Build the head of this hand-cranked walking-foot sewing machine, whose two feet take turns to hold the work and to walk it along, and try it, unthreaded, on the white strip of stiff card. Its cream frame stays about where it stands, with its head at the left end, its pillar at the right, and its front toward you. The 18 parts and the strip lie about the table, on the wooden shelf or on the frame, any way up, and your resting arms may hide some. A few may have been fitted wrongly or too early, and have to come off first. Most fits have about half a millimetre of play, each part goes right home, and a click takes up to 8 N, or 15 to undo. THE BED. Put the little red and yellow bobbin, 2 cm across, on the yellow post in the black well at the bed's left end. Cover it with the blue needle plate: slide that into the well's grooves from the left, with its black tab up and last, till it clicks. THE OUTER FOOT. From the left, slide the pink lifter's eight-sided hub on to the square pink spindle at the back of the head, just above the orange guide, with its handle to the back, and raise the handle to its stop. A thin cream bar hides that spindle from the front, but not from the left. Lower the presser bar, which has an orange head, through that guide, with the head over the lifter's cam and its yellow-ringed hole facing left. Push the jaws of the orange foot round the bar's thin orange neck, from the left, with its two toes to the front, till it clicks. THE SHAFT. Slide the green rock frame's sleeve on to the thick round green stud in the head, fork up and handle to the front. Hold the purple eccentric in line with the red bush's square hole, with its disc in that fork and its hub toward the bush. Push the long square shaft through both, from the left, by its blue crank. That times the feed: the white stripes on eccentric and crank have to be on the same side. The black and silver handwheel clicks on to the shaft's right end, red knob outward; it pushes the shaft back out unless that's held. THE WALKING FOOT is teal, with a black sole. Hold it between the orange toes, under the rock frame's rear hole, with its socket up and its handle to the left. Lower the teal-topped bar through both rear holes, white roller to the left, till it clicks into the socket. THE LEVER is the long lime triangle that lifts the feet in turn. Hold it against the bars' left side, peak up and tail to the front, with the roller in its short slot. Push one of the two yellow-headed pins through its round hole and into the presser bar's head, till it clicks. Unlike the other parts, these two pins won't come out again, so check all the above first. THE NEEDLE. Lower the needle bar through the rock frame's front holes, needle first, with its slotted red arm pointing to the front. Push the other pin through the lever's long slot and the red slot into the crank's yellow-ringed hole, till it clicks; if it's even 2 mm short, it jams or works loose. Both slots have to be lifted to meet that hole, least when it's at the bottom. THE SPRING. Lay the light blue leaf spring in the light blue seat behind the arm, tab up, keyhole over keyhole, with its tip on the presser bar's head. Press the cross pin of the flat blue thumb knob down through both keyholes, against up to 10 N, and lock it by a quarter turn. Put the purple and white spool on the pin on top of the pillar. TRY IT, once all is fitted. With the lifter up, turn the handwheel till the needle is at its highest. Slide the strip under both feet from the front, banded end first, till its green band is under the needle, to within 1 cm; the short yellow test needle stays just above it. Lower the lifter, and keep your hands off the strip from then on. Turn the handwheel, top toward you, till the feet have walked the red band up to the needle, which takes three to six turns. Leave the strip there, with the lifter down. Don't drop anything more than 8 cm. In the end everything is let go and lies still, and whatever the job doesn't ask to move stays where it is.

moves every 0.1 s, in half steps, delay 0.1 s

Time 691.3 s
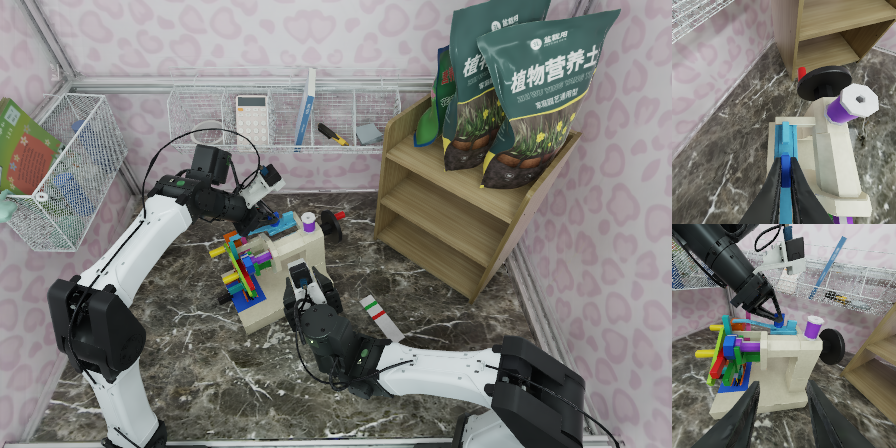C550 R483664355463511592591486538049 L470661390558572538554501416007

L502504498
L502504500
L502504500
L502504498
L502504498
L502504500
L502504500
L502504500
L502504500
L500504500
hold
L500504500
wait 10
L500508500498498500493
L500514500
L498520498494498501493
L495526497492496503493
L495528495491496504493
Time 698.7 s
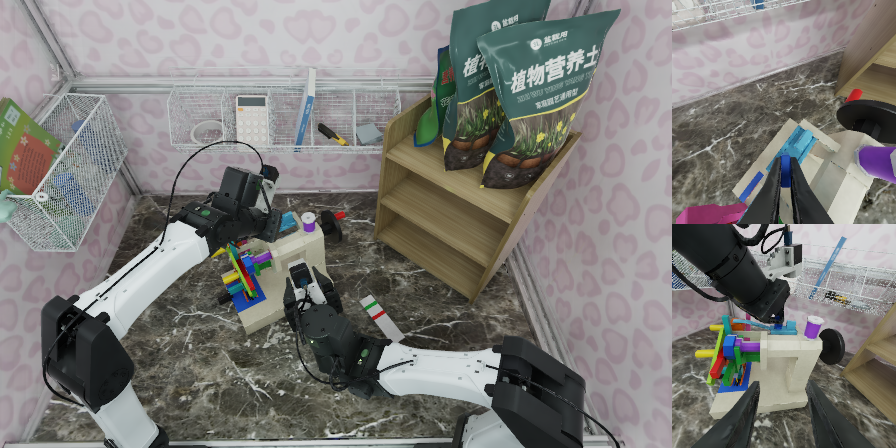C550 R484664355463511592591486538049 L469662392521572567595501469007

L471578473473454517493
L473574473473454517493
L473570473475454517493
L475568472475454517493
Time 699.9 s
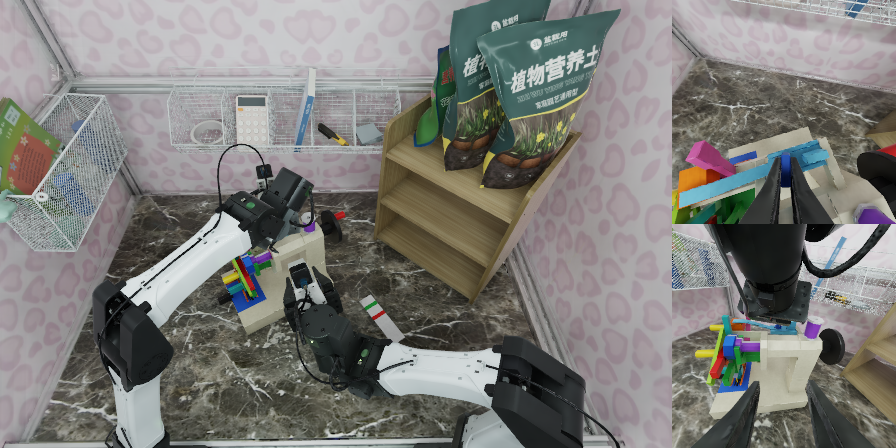C550 R484664355463511592591486538049 L467662393479571567595500530007

L495514495494478503493
L500510498496484501493
L500510498496488501493
L502510498498492500493
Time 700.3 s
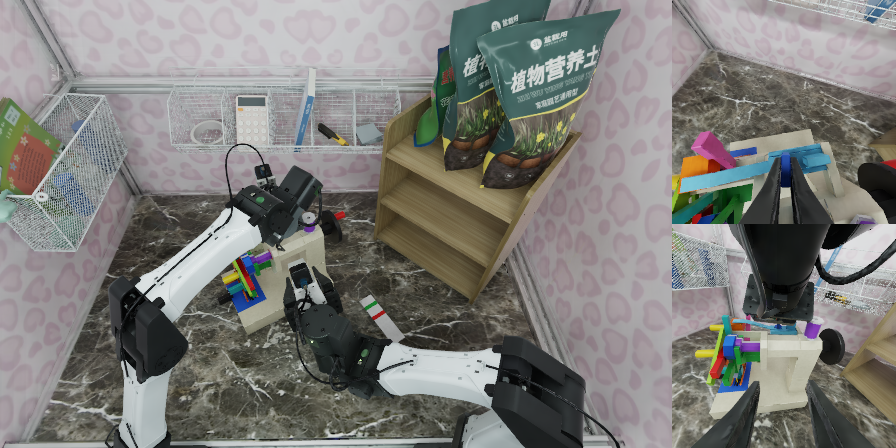C550 R484664355463511592591486538049 L467662393473572564592500539007

L502510498496494503493
L502510498
L502510498
L502510498
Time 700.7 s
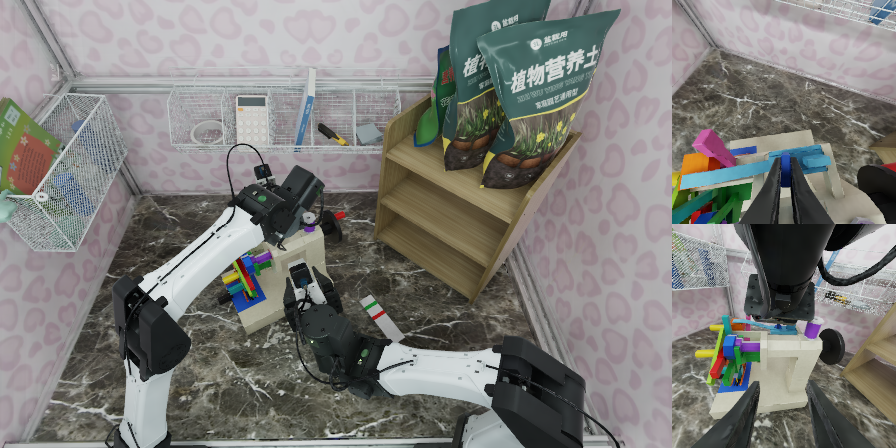C550 R484664355463511592591486538049 L467662393471572563591500542007

L502510498
L502510498
L502510498
L502510498
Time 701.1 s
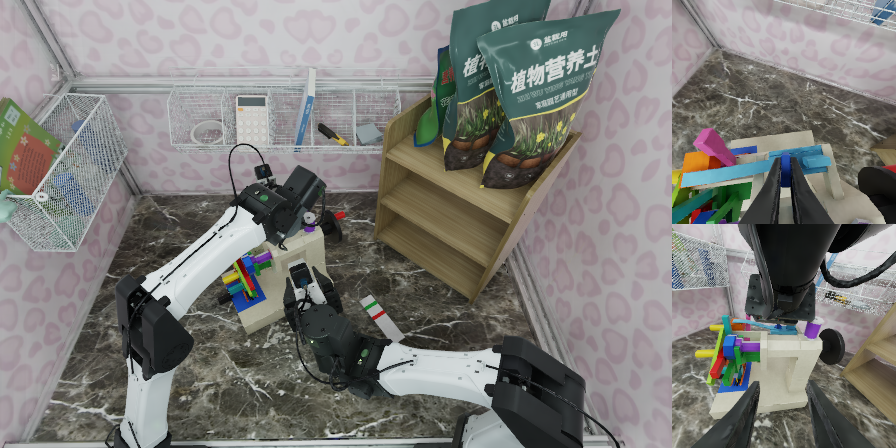C550 R484664355463511592591486538049 L467662393470572563590500543007

L502510498
L500510498
L500510498
L502510498
L500510498
L502510498
L500506500498500500493
L500502500500500500493
L500502500500500500514
L500502500500500500513
L500502500500500500511
L496486501
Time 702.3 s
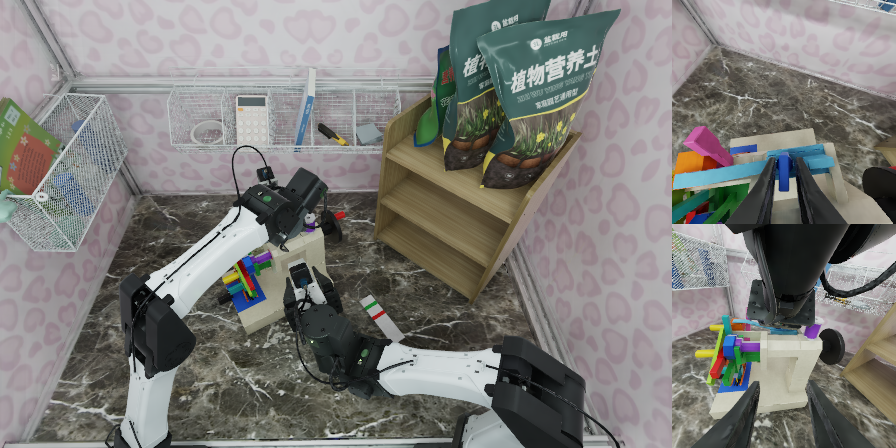C550 R484664355463511592591486538049 L467665393469573561590502543019

L498478502508498497500
L498478502508498497500
L498478502508498497500
L498478502508498497500
L498480502508498497500
L498480502508498497500
L498480502506498497500
L498482502
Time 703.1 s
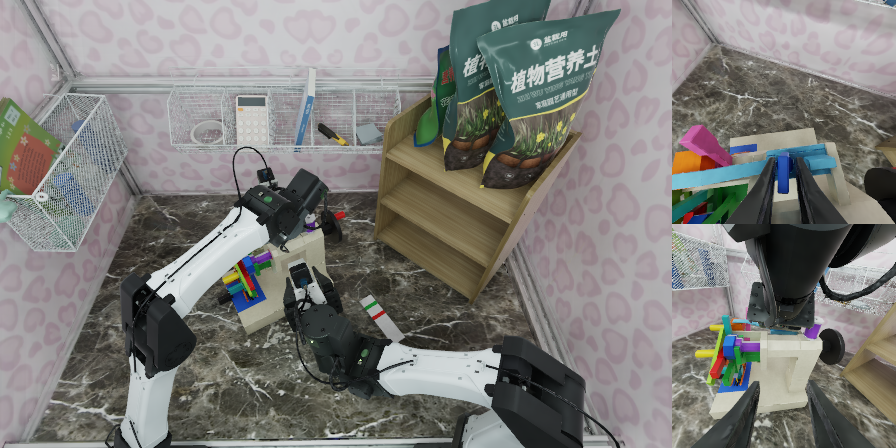C550 R484664355463511592591486538049 L467665393469573561590502543019

L496486501
L496486503
L498488500
L498490500
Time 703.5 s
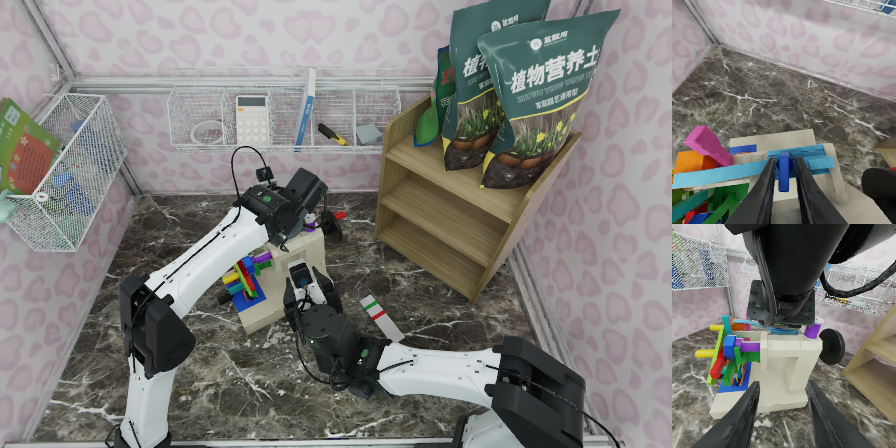C550 R484664355463511592591486538049 L467664393469573562590501544019

L498496500
L498500498
hold
L498506498
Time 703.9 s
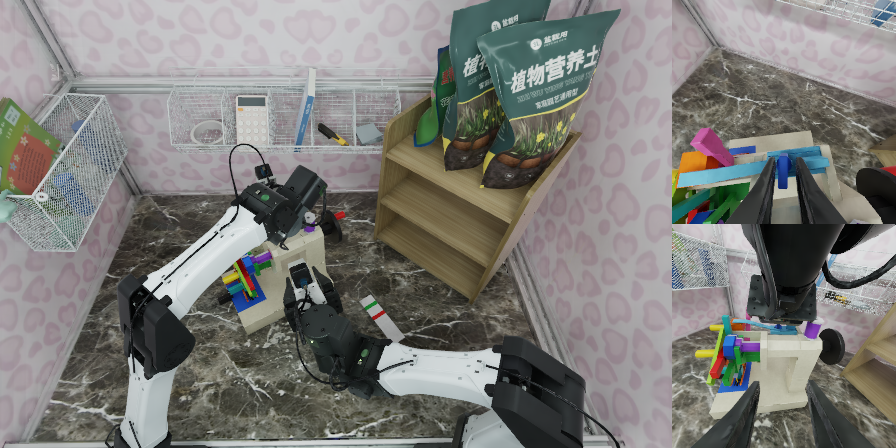C550 R484664355463511592591486538049 L467662394470572563590499544019

L498504498
L498504500
hold
hold
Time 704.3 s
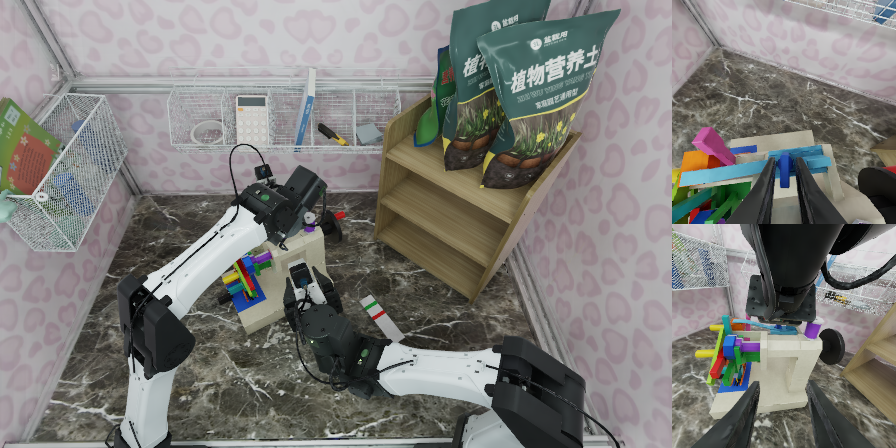C550 R484664355463511592591486538049 L467662393470572562590500544019

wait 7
L501490484
L502478467496502503500
R498506500498498498500 L503462461495508497500
R498512498496498499500 L507446458498514490500
R511512514485502507487 L483440462499526482500
R526512530476508515487 L461442464496538478500
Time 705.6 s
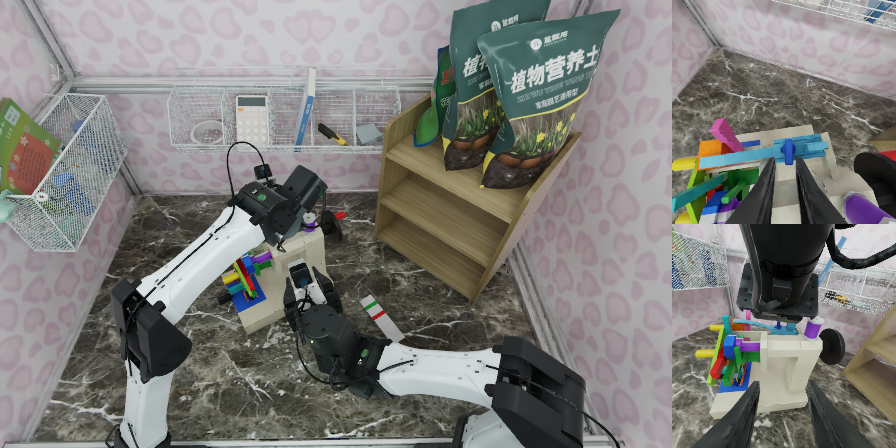C550 R484665355463512592591486539047 L467658389472573562591500540019

R537502544470512526493 L445456467494548481500
R537484548470512534500 L439462481499552482500
R522480533477508531500 L470482491499544486500
R524480530478506533500 L478490492502550489530
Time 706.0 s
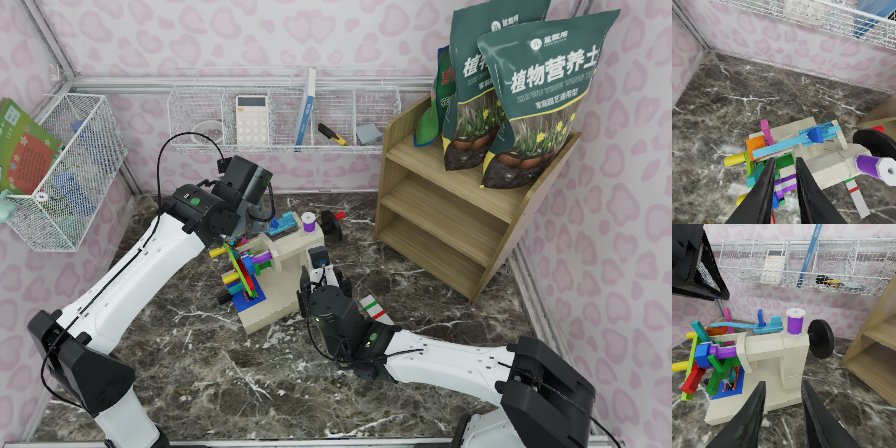C550 R490665362468519593595500533037 L454648382489576564596492525019

R527482534478506535500 L477492494502556489530
R534478541475506541500 L453498497506562491516
R537470544476506547500 L443488500512564490500
R529474535476502545500 L450498505519564490500
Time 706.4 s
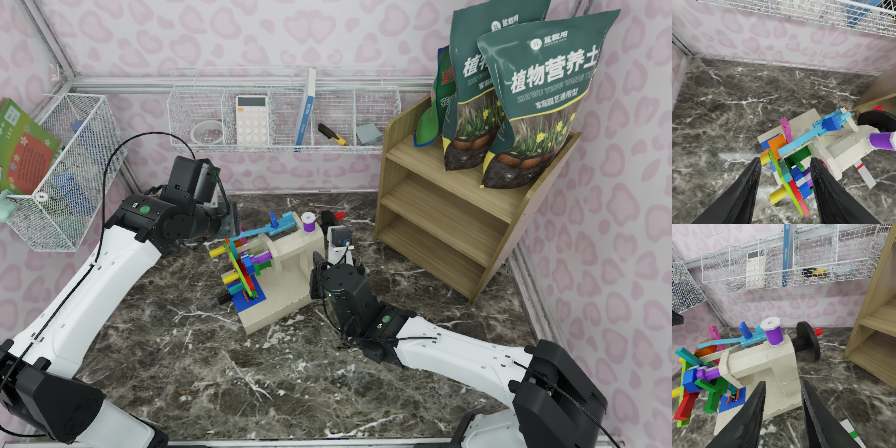C550 R496663368469523592594520527037 L444648379504577564599489506049

R522478531477500543500 L457510508521564492500
R514484522480498536500 L471520509519558492500
R512488520482496534500 L474524505521552494500
R512488520481496532500 L475526498525550493500
